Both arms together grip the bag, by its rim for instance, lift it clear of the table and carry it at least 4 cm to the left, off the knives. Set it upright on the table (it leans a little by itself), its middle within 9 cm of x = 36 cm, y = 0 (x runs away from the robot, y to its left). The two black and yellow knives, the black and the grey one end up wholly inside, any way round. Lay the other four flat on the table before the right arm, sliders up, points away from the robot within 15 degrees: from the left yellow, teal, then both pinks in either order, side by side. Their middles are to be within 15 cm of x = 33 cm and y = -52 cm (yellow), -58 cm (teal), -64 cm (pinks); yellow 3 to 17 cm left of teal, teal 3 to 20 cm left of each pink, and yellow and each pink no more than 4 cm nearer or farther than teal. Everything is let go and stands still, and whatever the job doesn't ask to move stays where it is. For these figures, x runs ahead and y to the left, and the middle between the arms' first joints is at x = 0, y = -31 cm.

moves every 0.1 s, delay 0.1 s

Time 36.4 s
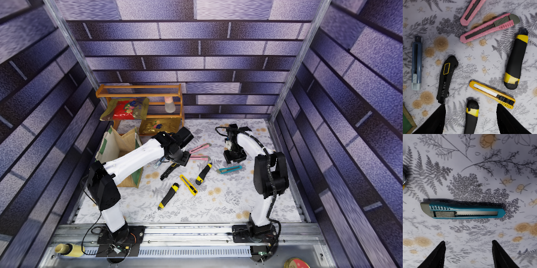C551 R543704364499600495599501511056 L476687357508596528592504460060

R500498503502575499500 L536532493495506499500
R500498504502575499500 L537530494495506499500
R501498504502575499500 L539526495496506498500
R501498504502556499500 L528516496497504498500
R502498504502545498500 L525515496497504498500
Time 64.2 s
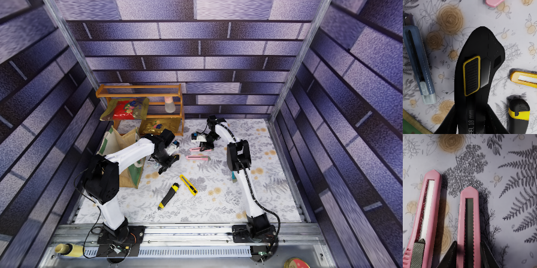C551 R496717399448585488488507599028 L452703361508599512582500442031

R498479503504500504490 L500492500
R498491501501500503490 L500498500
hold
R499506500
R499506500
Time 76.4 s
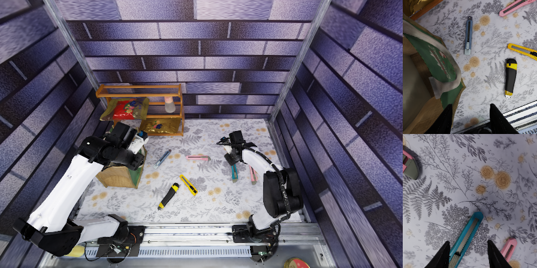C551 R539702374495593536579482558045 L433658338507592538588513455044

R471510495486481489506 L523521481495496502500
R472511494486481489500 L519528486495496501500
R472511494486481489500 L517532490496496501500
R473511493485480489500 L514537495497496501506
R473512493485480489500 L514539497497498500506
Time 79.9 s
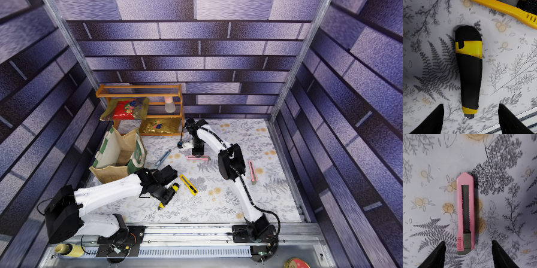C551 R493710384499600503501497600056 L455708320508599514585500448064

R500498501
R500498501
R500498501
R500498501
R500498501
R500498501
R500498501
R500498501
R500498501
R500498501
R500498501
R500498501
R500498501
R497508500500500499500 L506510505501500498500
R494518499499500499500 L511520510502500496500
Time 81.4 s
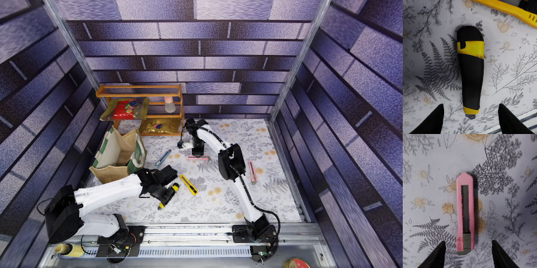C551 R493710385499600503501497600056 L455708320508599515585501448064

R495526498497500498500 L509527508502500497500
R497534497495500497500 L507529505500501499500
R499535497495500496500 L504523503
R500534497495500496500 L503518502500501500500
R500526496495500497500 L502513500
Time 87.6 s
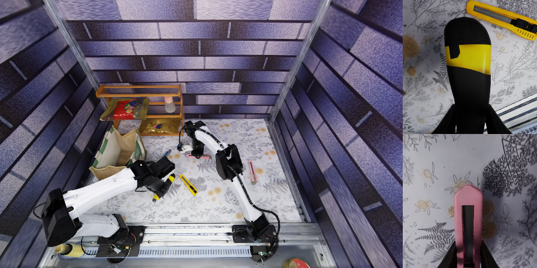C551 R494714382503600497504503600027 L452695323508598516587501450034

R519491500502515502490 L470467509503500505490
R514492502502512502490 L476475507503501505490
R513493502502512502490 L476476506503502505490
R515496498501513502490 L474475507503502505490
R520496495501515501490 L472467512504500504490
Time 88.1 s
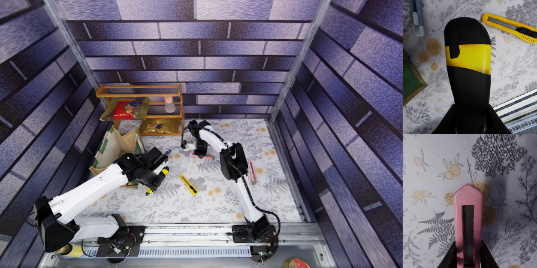C551 R500712380503600497518502598027 L445683328506598519588504452034

R521494497501516502490 L472463513505501503490
R520493499502516502490 L472463511505502503490
R520494499502516502490 L472466510504502503490
R520495497501516502490 L472466509504502503490
R520496497501516502490 L474466510504502503490
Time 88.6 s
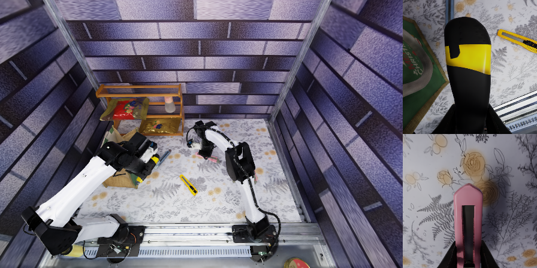C551 R509711378503600497537502593027 L435665335506595530590508457034

R519495497501517502490 L476467510503502503490
R513496498501512502490 L484481505500503503490
R513497498501512502490 L485483507500503503490
R514498497501513502490 L484481508500503502490
R518498495501515501490 L481472514503502501490
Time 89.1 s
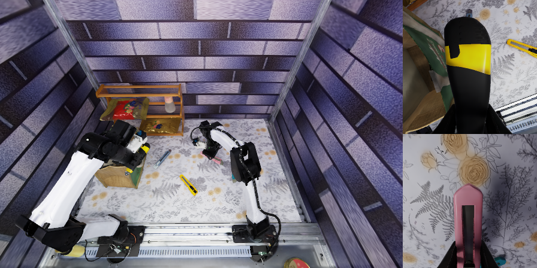C551 R514710377502600497549502587027 L428654340505594535590511458034

R514497498501512501490 L487479510502503500490
R515497498502513502490 L487483512503503500490
R517499497501514502490 L485484516503503500490
R520500495501515501490 L484481520505502500490
R523500496501517501490 L480485526508502500490
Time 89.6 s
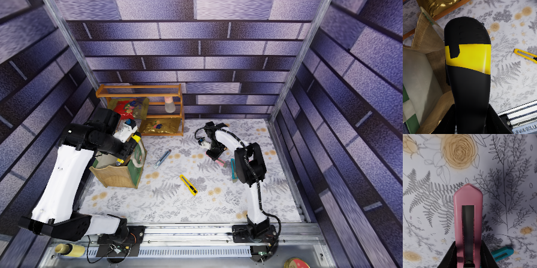C551 R521710375502600497562501578027 L420643346505590543591514462034

R524500495501519502490 L478491528509503500490
R519500496501515501490 L483496524508503500490
R520500496501517501490 L482499528509503500490
R521501496502518502490 L479503530510503500490
R527502493501521501490 L475513530508502501490
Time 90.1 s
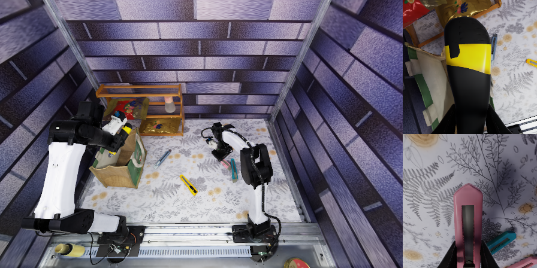C551 R529710373501600497576501565027 L410641353503586551592517465034

R530501493501523501490 L475519527507502502490
R529500494502523501490 L484525521505503503490
R528501493501523501490 L488528517504503503490
R528502493501523501490 L492531514503503503490
R528502493501523501490 L491533513503502503490
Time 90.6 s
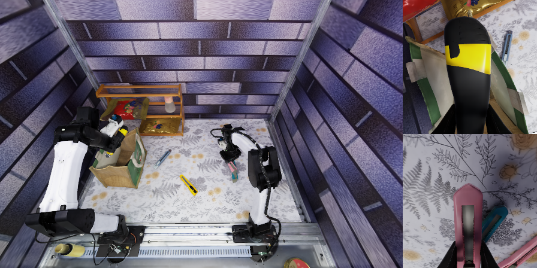C551 R541710370501600496591501541027 L402654358501587549592518466034

R528503492501523501490 L491536512503502504490
R528502493502523501490 L491536512503502504490
R528503494502521501490 L490536512503501504490
R528504495503520501490 L489537512502501504490
R527505495503518501490 L489537512502501504490
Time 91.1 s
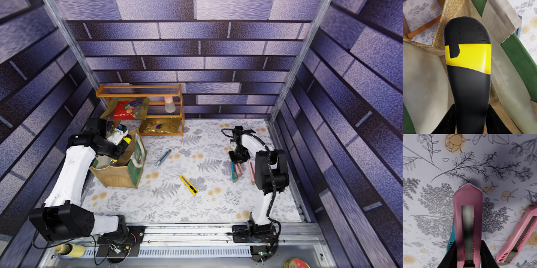C551 R553711367500600497599501515027 L400671359500590544592518464034

R524509495502513501490 L489538512500501504490
R521511497502509501490 L489540513499500504490
R519513498502506501490 L489542513498500503490
R513516498502504501490 L489545512496500503490
R508519498 L489545510496499503490
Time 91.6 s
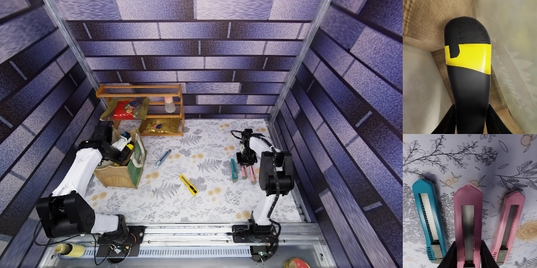C551 R562715365500600498600500502027 L397687360498592539592517464034

R503519498 L490542508497499504490
R501518498500500501490 L491541505497499504490
R501515498 L493536502496499503490
R501514497 L494532500496499502490
R501514495498500501514 L496522499497499501514
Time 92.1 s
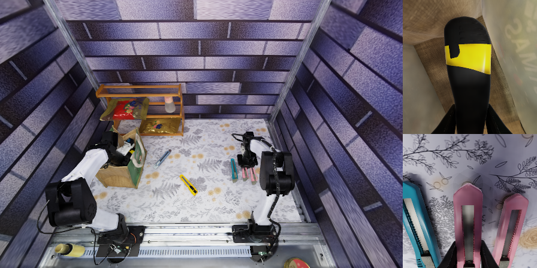C551 R562718365500600500600500502027 L395700361495594533592517464034

R501512495497500501514 L497514499499499501513
R501511496497500501512 L497509500499500501512
R501511496 L497509498
R501511496 L498510496
R501511496 L498510496
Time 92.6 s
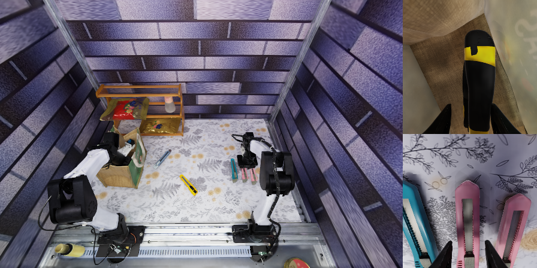C551 R562719365500600499600500502040 L395701362495594533592518464046

R501500491495500501500 L502498490497501499500
R500488486494500501500 L506484485497502497500
R500471492497500501500 L509460484501503497500
R500457503502500500500 L512438487506503496500
R500461508505500500500 L512431491509503497500
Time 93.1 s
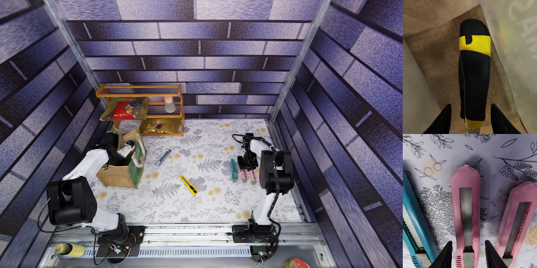C551 R562717363499600493600501501040 L396695359496595532592517463046

R500471504504500500500 L513438490507503497500
R500484497 L514451486503503496500
R500490496 L514455487502502496500
R500491499 L514453489504502496500
R500491501 L514451491505502496500
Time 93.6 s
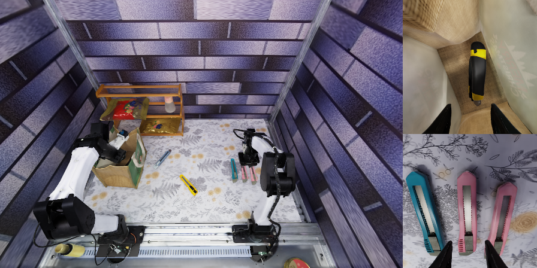C551 R562712363499600495600501501040 L398672358497591542591520464046

R500491502 L513462492504502496500
R500492502 L513467493503501496500
R500494502 L512473493503501496500
R500497501 L511472495503501496500
L510474497503501496500
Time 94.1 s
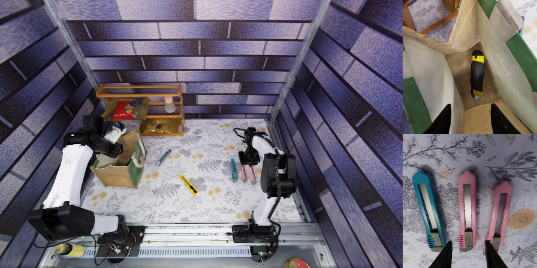C551 R562709364499600497600501501040 L399662358498588547591521465046

L510478497503501497500
L510483498502501497500
L509488498501502497500
L508487499501501497500
L508487499501501497500
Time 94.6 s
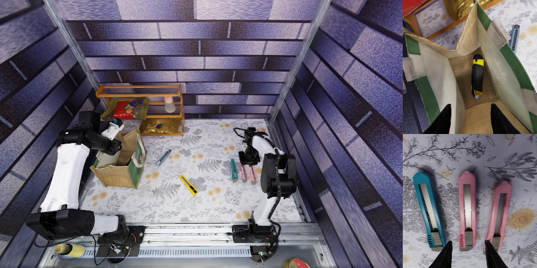C551 R562709364499600497600501501040 L400656358498587549591521466046

L508486499502501497500
L508489499502502497500
L508492499501502497500
L508494499501502497500
L507494499501502497500
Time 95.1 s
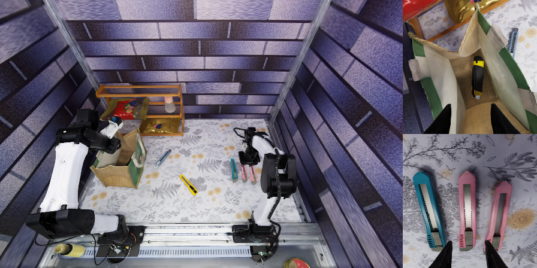C551 R562709364499600497600501501040 L400654358499587550592521466046

L507494499501501497500
L507494499
L506495499
L504497499
L502499499
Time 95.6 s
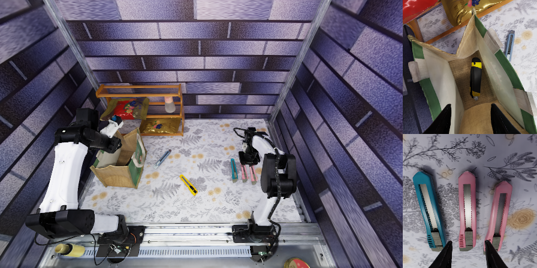C551 R562709364499600497600501501040 L402652358501586551592519465046

hold
hold
hold
R493500498500498500500 L505501504499500502500
R485499496500496500500 L511503508497500503500
R474498492500493501500 L520507515495500504500
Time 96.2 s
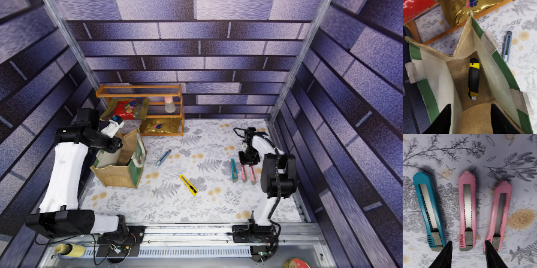C551 R562709364499600497600501502040 L405652359503586550591518463046

R464497489501491501500 L523511519493498504500
R460496486501491501500 L525513521492497504500
R460495485501492501500 L525513521493497504500
R461496486500493501506 L525512520493497504505
R461497485500493501506 L525512519492497504505
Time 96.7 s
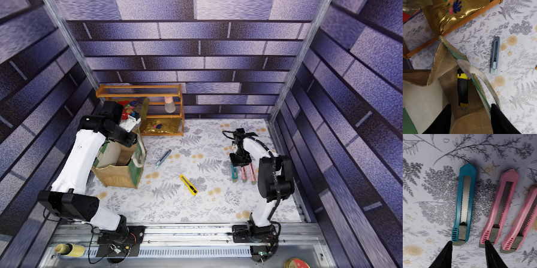C551 R547707361499600499599501517042 L419656368504590542589516458048

R461497484499493501505 L525512519492497504500
R462496483499493501500 L525513518491497504500
R462496483499493501500 L525514516491497505500
R463494484500493501500 L525514516491497505500
R462493486501493501500 L525515517492498505500
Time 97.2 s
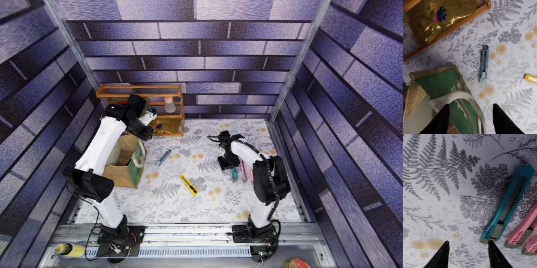C551 R531707356499600498595502530047 L434659378503594535588513455051

R462492487501493501500 L525515519493498504500
R474493492501496501500 L513513512495497504500
R474494492500496501505 L509517511496498503505
R472496490499495500505 L508520511497498503505
R465496488499494500500 L505528513497499503500
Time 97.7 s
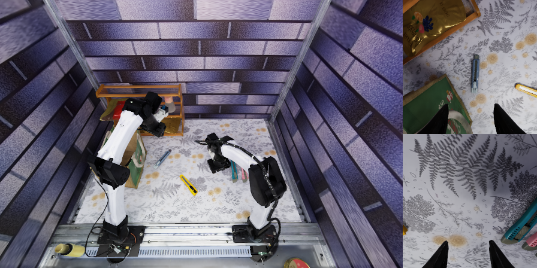C551 R519704353497600500592503539051 L444663384504595531588511455055

R460499485499492499500 L503538512495500503500
R462502485498492498500 L497547507494500504500
R464503486498493498500 L494549505494501503500
R464503488499493499505 L492549503495501503500
R464503488499493499505 L492542503497502502500
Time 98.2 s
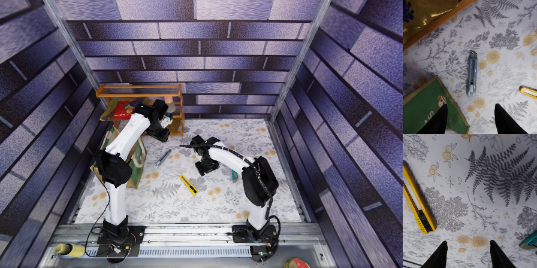C551 R502702348496600501585503552054 L445681385500598519588509453055

R463507489500493499500 L491538503498502501500
R463510490500492499500 L490535502499502501500
R467516490500493499500 L490534501499503501500
R471518492500494499500 L491530501499503500500
R476518494500495499500 L492523501499503500500
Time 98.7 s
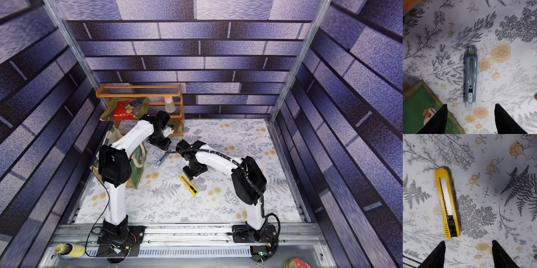C551 R489704344496600500578503562056 L443698383499599512587507451055

R481514496500497499500 L491519500499502501500
R485511498500498500500 L491518498498502501500
R489508498 L491519496497502502500
R491508498500499499500 L491517495496501502500
R492508497 L491517495496501502500
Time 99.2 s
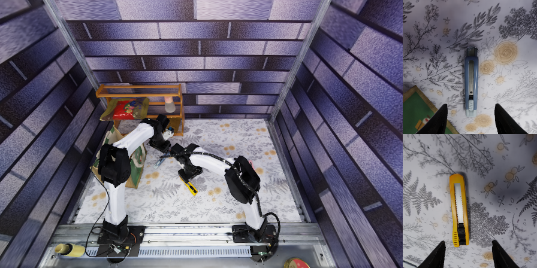C551 R484707343496600500576503565056 L442703384500599512586506450055

R492509497 L490518494496501502500
R493509496500499499500 L490520493495501503500
R493509497 L490520493495501503500
R494509497 L491517495495501503500
R495509498 L491516494495501503500
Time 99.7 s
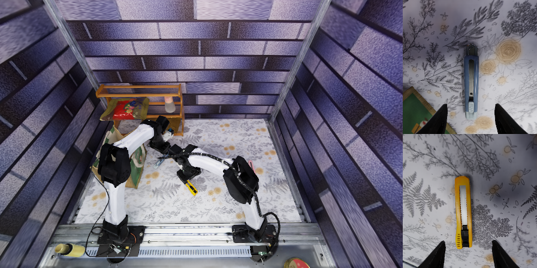C551 R483707342495600501575503566056 L441705383500599511586506449055

R497509498 L491515494495501503500
R497509498 L491513495496501503500
R498509498 L491512495496501503500
R498509498 L491512495496501502500
R498507498 L492511495496500502500
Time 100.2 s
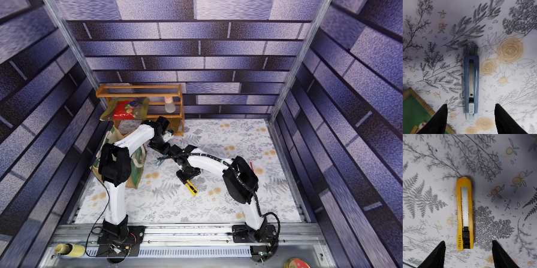C551 R482709342496600500575503566056 L441707383499600509586505449055

R499504499 L494508496497500502500
L498503498
hold
hold
hold
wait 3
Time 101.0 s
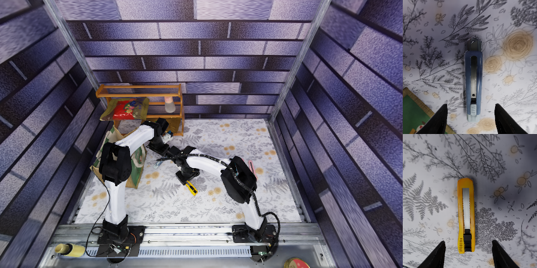C551 R482710342496600500575502566056 L439709382498600506586505449055

hold
hold
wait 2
R496510500499499499500 L500509500
R492521500 L501519500500501500500
R493528500498499498500 L501527500499501501500
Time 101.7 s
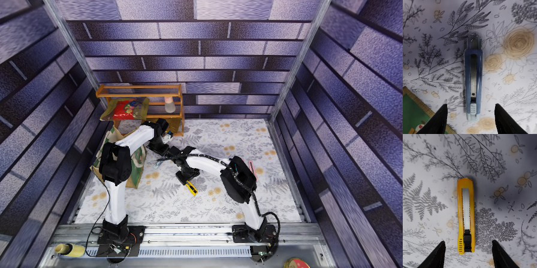C551 R481712342498600500575502566056 L439711380498600504586504448055

R495528500498499498500 L502528503499501501500
R498521499 L502524505499501500500
R500517498499500499500 L502520504499501500500
R502513497498500498500 L502513503
R502511497 L502509502
